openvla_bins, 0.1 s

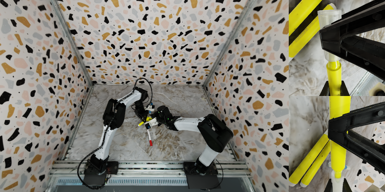R 59 155 916, -51 -2 86, -41 -87 -27, 14. L -3 184 889, 25 89 38, 56 18 -81, 14. Camera 875, 1 -64 -77

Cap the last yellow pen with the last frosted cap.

124 130 126 128 126 127 0 129 126 129 130 130 127 0
